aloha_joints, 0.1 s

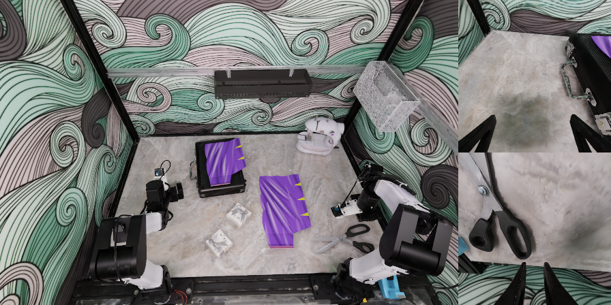R joints -22 89 57 -58 11 -114, 223 -431 66, -6 -18 -98, 100 2 -6, 22. L joints 5 88 25 32 0 -2, 383 332 72, 86 6 -51, 9 -100 4, 94. Camera -116 75 884, 64 -1 -77, -2 -100 -1
[0.079, 1.531, 0.441, 0.553, 0.004, -0.039, 1.00, -0.392, 1.551, 0.987, -1.006, 0.193, -1.987, 0.23]

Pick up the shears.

[0.079, 1.531, 0.441, 0.553, 0.004, -0.039, 1.00, -0.398, 1.560, 1.005, -1.067, 0.215, -2.013, 0.23]
